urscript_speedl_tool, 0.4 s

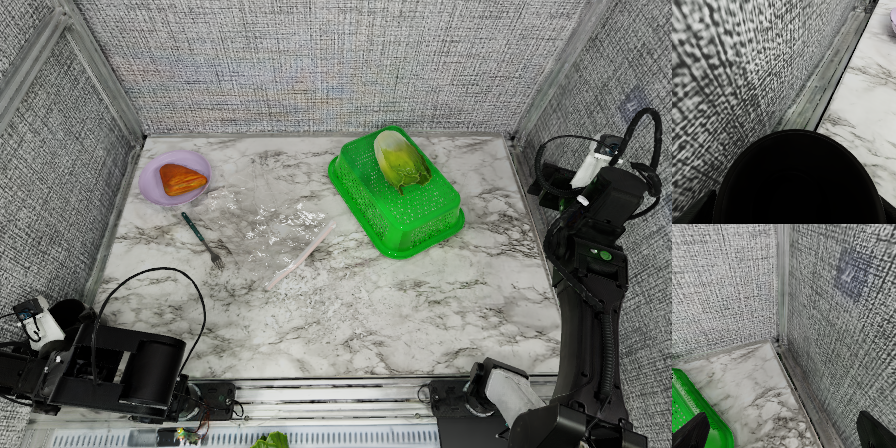R 448 554 453, 34 28 90, 94 0 -35, 91. L -547 812 244, -41 52 75, 87 -1 48, 91. Camera 894, 2 85 52, 100 -2 0

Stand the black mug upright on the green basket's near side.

speedl(in_tool([0.000, 0.000, 0.000, 0.00, 0.00, 0.00]), a=5) # right
rq_move(0) # right
speedl(in_tool([-0.001, 0.001, 0.000, 0.00, 0.00, 0.00]), a=5) # left
rq_move(11) # left
